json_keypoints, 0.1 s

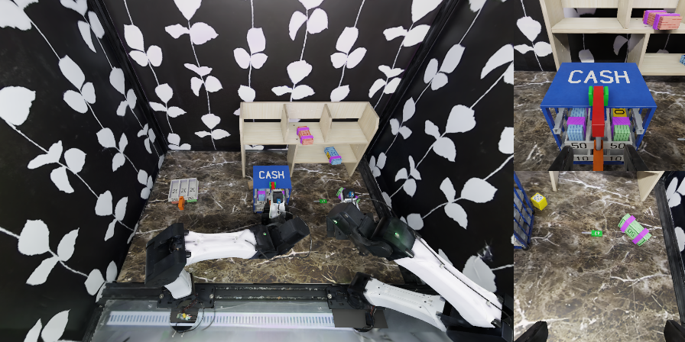R 188 -238 246, 67 -13 -73, -1 -99 17, 93. L 265 -10 228, 97 2 -23, 2 -100 0, 41. Camera -134 55 883, 64 0 -77, 1 -100 1
{"right": {"points": [107.5, -222.4, 333.4, 188.6, -182.1, 236.4, 187.9, -293.9, 255.6]}, "left": {"points": [148.2, -12.8, 255.4, 265.6, -40.7, 227.9, 264.3, 20.0, 227.8]}}

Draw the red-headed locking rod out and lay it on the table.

{"right": {"points": [107.6, -222.3, 333.3, 188.7, -182.1, 236.2, 187.9, -293.8, 255.5]}, "left": {"points": [156.0, -13.7, 255.0, 273.1, -43.1, 228.2, 272.7, 16.7, 227.8]}}
